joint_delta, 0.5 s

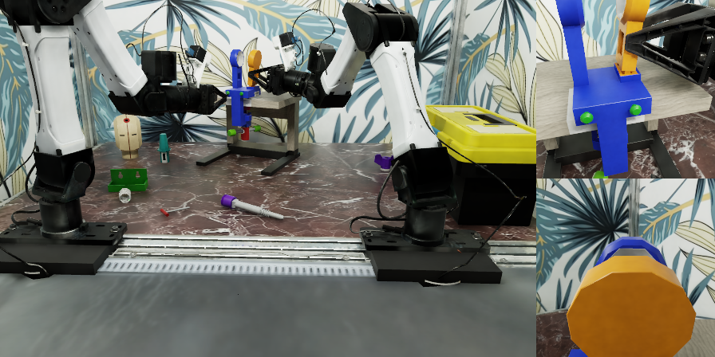R joints 20 123 77 58 -47 6, 487 4 248, 38 92 13, 92 -38 2, 32. L joints -26 89 33 52 8 1, 387 89 201, 82 -57 -9, -57 -82 0, 27. Camera -658 -73 354, 95 4 -32, 4 -100 0

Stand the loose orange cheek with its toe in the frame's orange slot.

R500492504473495494515 L500500500500500500499
